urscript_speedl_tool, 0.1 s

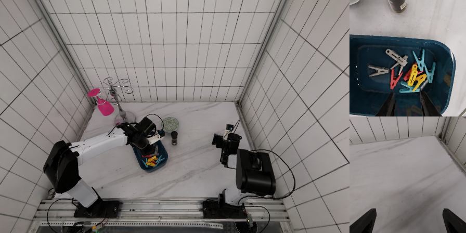R 286 788 520, 7 44 89, 99 7 -11, 93. L -136 753 411, 23 96 19, 55 3 -83, 32. Camera 870, -1 76 65, 100 1 0

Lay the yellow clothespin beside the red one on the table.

speedl(in_tool([0.000, 0.000, 0.000, 0.00, 0.00, 0.00]), a=5) # right
rq_move(0) # right
speedl(in_tool([-0.007, -0.001, -0.004, 0.01, 0.02, -0.04]), a=5) # left
rq_move(168) # left
